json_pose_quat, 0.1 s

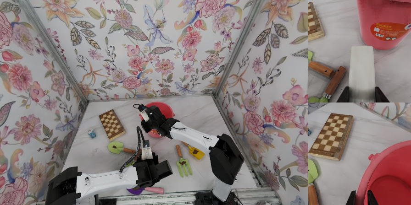R 387 49 176, 58 53 -62, 66 -75 -2, 16. L 215 34 129, 82 6 -57, 6 -100 -1, 33. Camera -58 -13 822, 68 -1 -73, -5 -100 -3
{"right": {"position": [0.387, 0.049, 0.176], "rotation": [0.162, -0.842, -0.315, -0.407], "gripper": 0.016}, "left": {"position": [0.215, 0.034, 0.129], "rotation": [0.019, -0.885, -0.025, -0.465], "gripper": 0.033}}

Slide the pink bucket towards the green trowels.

{"right": {"position": [0.390, 0.061, 0.178], "rotation": [0.153, -0.841, -0.312, -0.414], "gripper": 0.000}, "left": {"gripper": 0.000}}
